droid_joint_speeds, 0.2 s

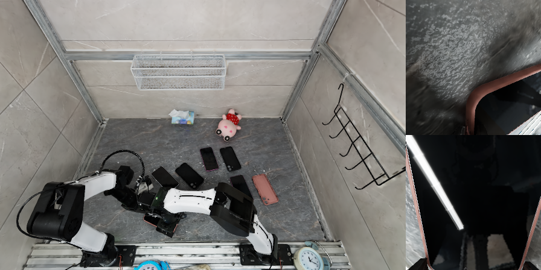R joints 73 120 88 -60 -1 5, 113 63 24, -3 -2 -100, 92 -39 -2, 72. L joints -7 90 40 -51 32 18, 169 194 16, -24 -50 -83, -30 -78 56, 12. Camera -117 -57 888, 64 -1 -77, -1 -100 0

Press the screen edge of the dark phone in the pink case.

[0.00, -0.01, 0.00, -0.01, 0.00, 0.00, 0.22, 0.00, 0.00, -0.01, 0.01, 0.02, -0.01, 1.00]
